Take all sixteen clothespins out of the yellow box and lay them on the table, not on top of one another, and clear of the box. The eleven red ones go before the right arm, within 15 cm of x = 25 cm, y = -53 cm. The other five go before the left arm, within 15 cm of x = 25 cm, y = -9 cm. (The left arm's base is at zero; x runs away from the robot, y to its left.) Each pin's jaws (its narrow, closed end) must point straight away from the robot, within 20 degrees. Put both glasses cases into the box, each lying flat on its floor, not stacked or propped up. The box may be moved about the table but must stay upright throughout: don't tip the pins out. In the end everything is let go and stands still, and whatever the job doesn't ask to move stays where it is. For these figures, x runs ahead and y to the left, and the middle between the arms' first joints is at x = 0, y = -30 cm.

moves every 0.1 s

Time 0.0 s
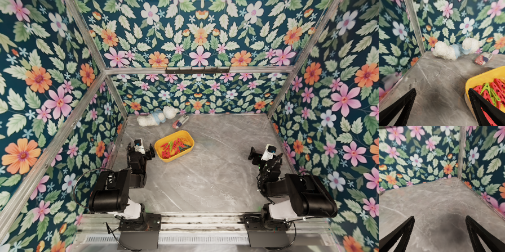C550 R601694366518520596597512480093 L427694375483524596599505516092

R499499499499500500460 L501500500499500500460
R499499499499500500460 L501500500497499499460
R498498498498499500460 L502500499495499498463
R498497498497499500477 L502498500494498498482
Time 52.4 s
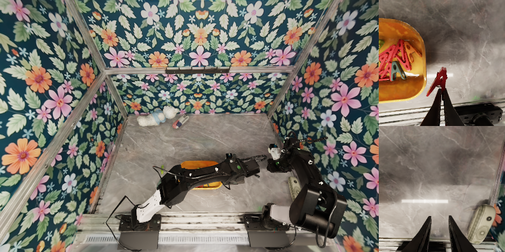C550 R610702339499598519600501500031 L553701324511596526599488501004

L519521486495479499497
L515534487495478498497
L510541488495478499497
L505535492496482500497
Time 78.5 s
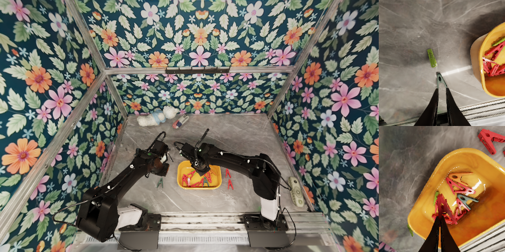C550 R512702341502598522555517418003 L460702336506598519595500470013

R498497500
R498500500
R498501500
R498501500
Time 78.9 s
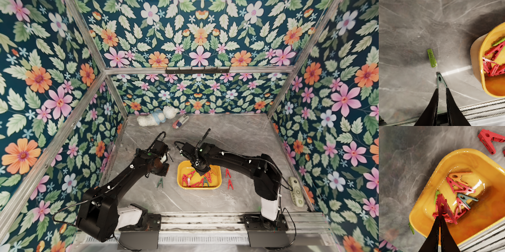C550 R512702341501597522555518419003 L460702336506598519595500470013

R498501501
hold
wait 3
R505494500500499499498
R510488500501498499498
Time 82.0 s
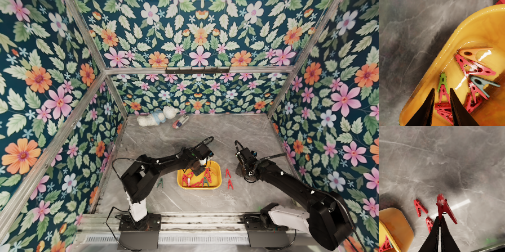C550 R574708336507594532589509454003 L510713345515595525555513418026

R530509506505489498498 L510506505
R531509505505488497498 L509503504
R526508507505487498498 L507499502502502499500
R525508508505487498498 L507497503503502498500
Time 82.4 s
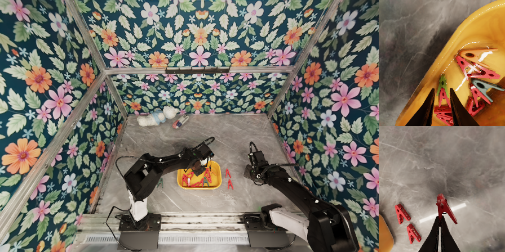C550 R585712335508594534592507461003 L510715346514596525555513417026

R519513508500488499498 L507497503503502498500
R515517508496489499498 L506497502502502499500
R506521507492491499498 L504498501
R502522506490494500498 L503498501
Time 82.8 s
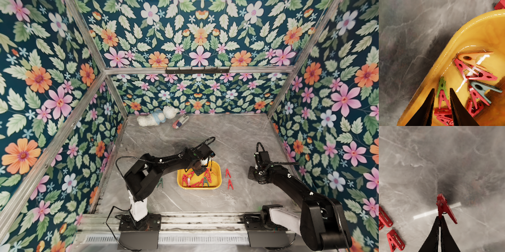C550 R590718335507596529594503467003 L512714346516595526553514417026

R499518507491497500498
R499513510493499500498
R500505513
R500500512
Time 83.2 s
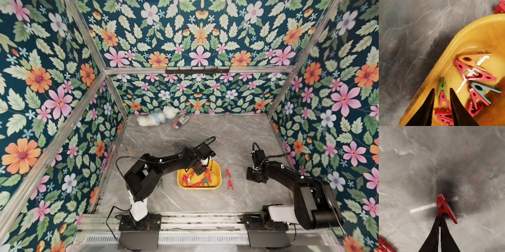C550 R590724334507598517596498470003 L512714347516595526553514417026

R500498510502501501514
R500498509501501501511
R500498509501501501508
R500497508
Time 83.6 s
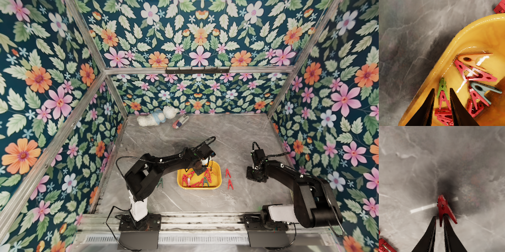C550 R590724335507598517596499471015 L512714347516595526553514417026

R500493506505500501500
R501489504508500501500
R501482503511500501500
R501479500512500501500
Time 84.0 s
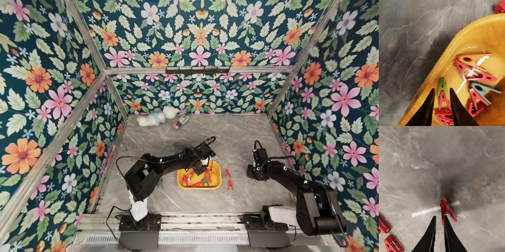C550 R590720338506597524596502471015 L512714347516595526553514416026

R502478496507500501500
R504478494
R505480492495501500500
R504479494493500500500
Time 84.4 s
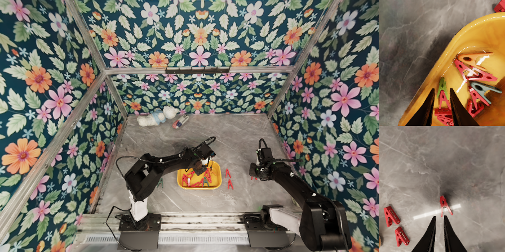C550 R591711339506595531595504470015 L512714347516595526553514416026

R503485495494500500500
R503490492492500500500
R503493490491500500500
R503491492492500500500
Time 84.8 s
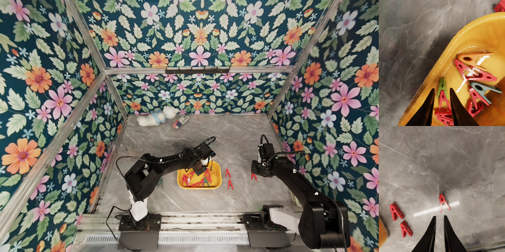C550 R592707338506596526595502470015 L512714347516595526553514416026

R502491494494500500500
R502493493494500500500
R502494493494500500500
R502493494494500500500
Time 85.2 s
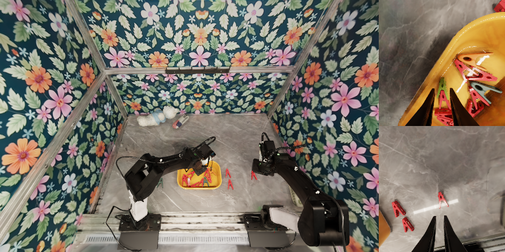C550 R592704338506597523595501470015 L512714347516595526553514416026

R502493495494500500500
R501495496496500500500
R501498495496500500500
R501500495
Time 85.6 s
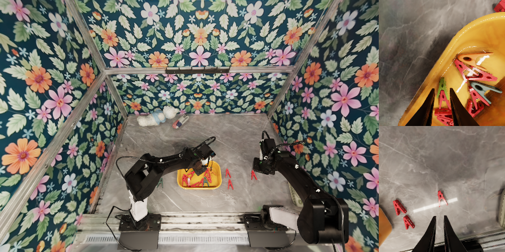C550 R592702338506598520595500470015 L512714347516595526553514416026

R501500496
R501500497
R501499498
hold
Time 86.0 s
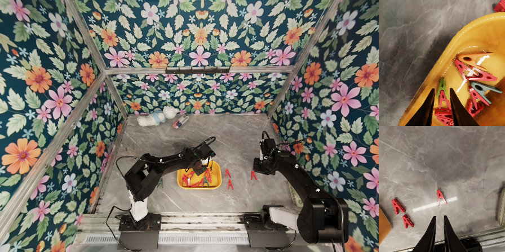C550 R593702337506598519595500470015 L512714347516595526553514416026

hold
hold
hold
hold
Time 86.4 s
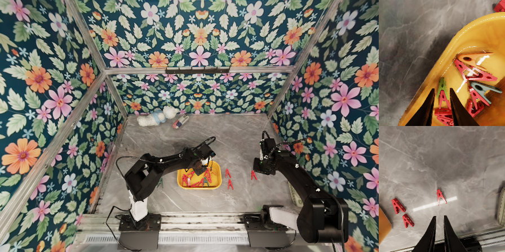C550 R593702337506598518595499470015 L512714347516595526553514416026

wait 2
L498506499499497501500
L496512499498494502500
L495520499497493503500
L496525499496494504500
L497522500497495504500
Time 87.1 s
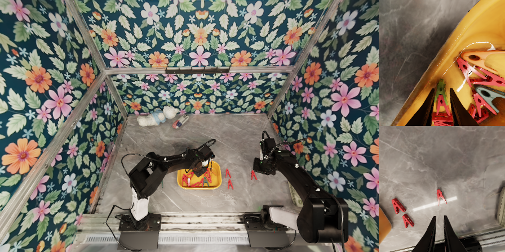C550 R593702337506598518595499470015 L511721346510597523556513418026

L499517501498496503500
L500508502500497501500
L501502502
L500502501500498500483
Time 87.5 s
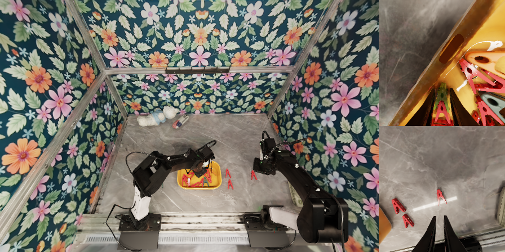C550 R593702337506598518595499470015 L511723346508597522556513419023

L500503501500498500483
L500502501500498500490
L499502501500498500491
L499495501501499498491
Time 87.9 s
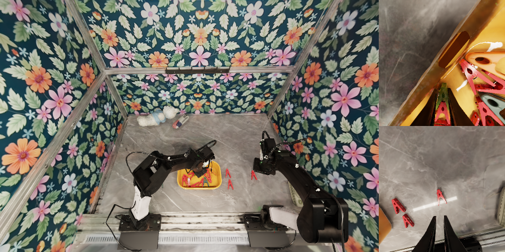C550 R593702337506598518595499470015 L511723346508597522557513419019

L500488501503499497490
L500473501505499494490
L499458500508499491490
L499444500510500488490
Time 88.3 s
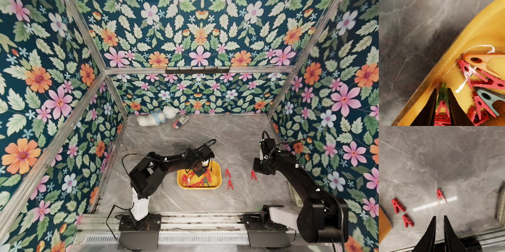C550 R593702337506598518595499470015 L511720347511596524558514420019

L499439500511500487490
L499452499509500489490
L497467497506500493490
L495484496503500497490
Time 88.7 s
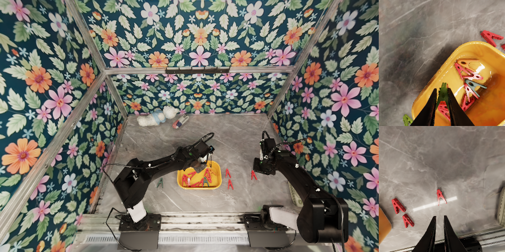C550 R593702337506598518595499470015 L512702348524591535560515421019

L495493496
L495496496
L495495496
L496495496
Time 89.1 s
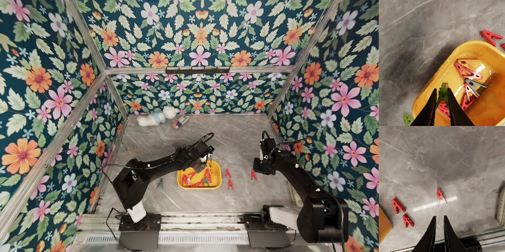C550 R593702337506598518595499470015 L512702347523591535560515422019

L497495497
L498496499
hold
hold
